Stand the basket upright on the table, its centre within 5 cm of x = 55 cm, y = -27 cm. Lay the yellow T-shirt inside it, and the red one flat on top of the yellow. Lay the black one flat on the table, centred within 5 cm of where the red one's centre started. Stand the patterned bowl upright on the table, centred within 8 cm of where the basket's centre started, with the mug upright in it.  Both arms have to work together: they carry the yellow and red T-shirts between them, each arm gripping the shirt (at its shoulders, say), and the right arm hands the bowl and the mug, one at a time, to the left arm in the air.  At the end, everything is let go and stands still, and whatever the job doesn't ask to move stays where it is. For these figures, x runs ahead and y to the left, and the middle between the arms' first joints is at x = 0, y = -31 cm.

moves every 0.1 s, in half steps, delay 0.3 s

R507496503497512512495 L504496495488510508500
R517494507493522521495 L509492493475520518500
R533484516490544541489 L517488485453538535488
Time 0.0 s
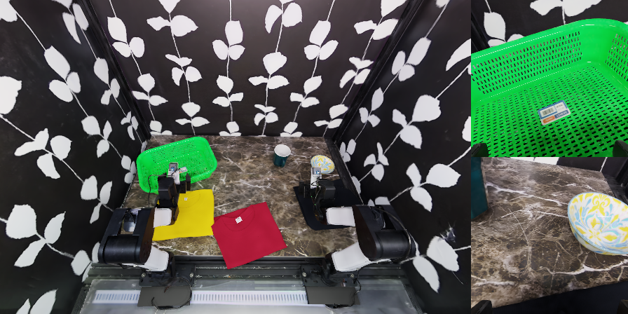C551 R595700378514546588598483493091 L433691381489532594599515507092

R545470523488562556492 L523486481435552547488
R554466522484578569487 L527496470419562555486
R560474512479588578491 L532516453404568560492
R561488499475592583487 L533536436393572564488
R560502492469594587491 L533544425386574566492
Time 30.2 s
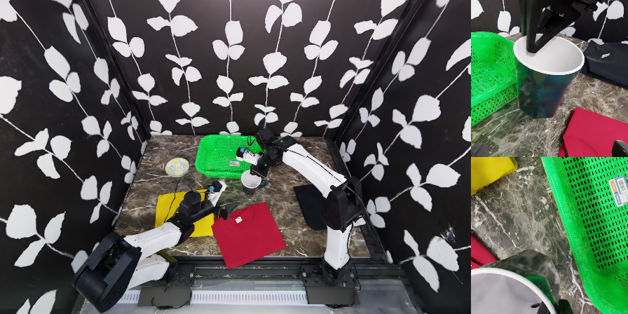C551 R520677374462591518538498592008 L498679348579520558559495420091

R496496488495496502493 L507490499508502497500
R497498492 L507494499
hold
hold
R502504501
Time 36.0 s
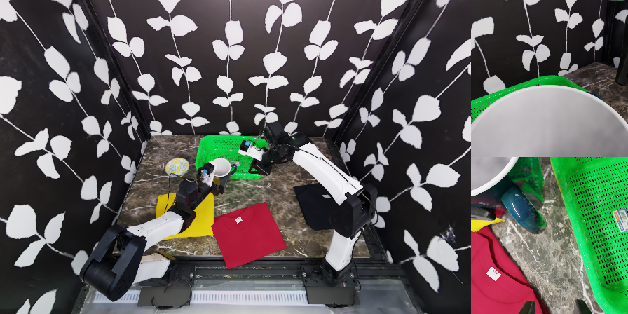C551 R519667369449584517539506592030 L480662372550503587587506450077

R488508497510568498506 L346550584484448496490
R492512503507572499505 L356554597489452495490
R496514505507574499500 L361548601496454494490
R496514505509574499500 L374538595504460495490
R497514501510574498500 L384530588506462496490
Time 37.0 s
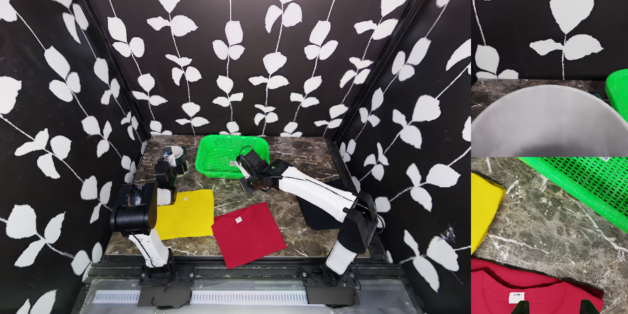C551 R512678357476588540589503545041 L427683403494516598600500506077

R508510506507546494500 L490494504
R513498512509532495500 L490498502
R511494515509520495500 L490500502
R510496513509512493500 L492502503
R509496510508508492500 L495502502
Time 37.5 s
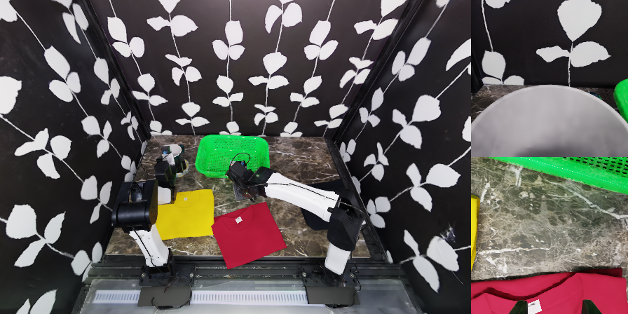C551 R511684355491590543599502517041 L427682404492513599600500508077

R507496509508506492500 L496502500
R507496509508504492500
R505498509507502494500
R504498506504502495500
R502498505
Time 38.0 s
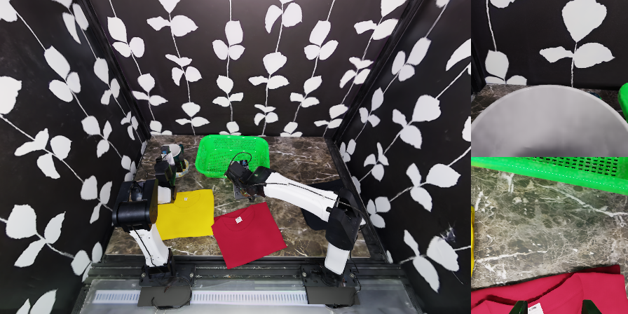C551 R512684356494589545599501512041 L425682404490513599600499510077

hold
hold
hold
hold
L502520501
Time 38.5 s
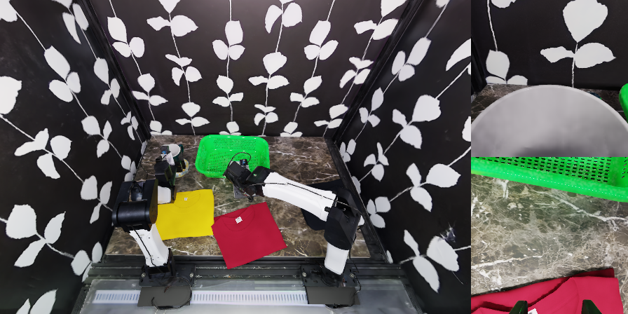C551 R512684357496588547599498511041 L425682404490513599600499510077

L501538503
L501564503
L500582500
L502568496
L502548494
L501518492506502502490
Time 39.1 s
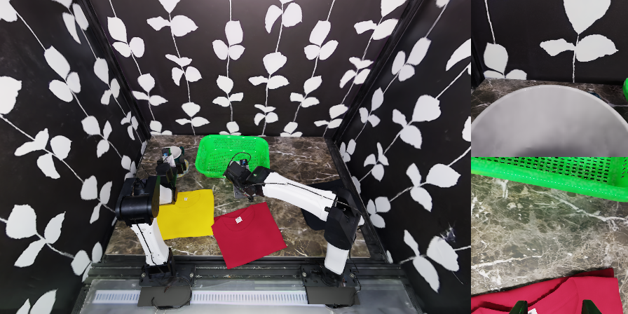C551 R512684357496588547599498511041 L425691405490515598600499510077

L501506492506502502490
L501506492
L504512491
L504514491
L504514491
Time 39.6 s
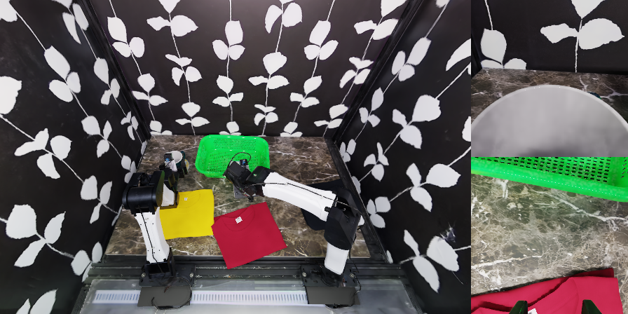C551 R512684357496588547599498511041 L425696406490513599599499510077

L504516491
L504516491
L504514491497500501515
L503510493497500501515
L503504497499500502514
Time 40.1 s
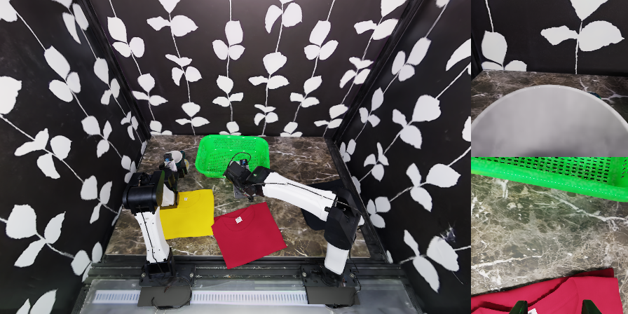C551 R512684357496588547599498511041 L425696406490513599599499510077

L504522495491502501500
L504532495486502498500
L502534494486502498500
L502534494486500498500
L502528494487500499500
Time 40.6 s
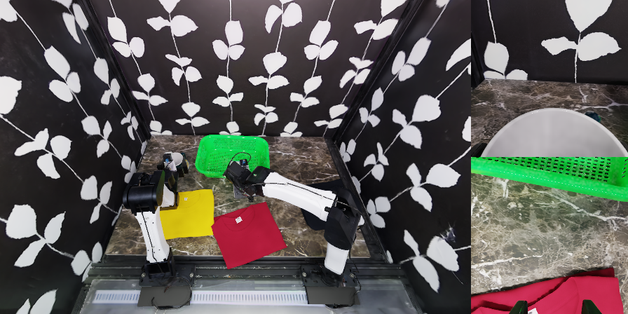C551 R512684356496588547599498511041 L425693405490507599599499510091

L503520497492500499500
L503510499
hold
hold
hold
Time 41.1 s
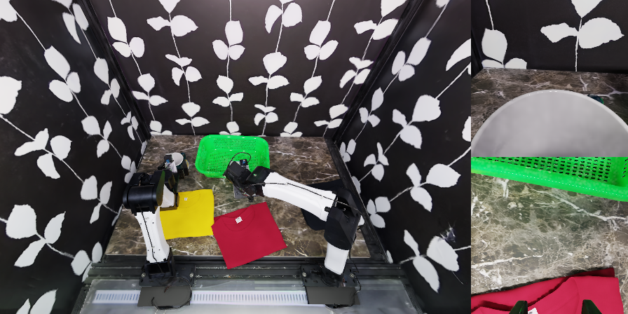C551 R512684356496588547599498511041 L425697405490513599599500510091

hold
L501492477
L504486454
R494504500 L504476417498500499500
R487506499 L504446400500500500500
R455522499 L491446395484500498489
